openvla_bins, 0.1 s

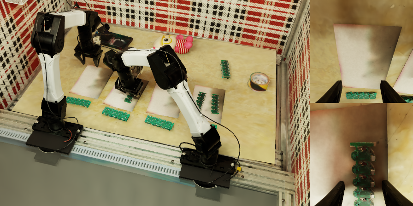R -103 -46 1475, 13 50 86, 90 30 -31, 58. L -293 -183 1501, -1 68 73, 97 20 -17, 58. Camera 1068, 0 -68 -73

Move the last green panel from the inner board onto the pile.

127 127 128 128 128 129 136 128 128 128 128 128 128 167
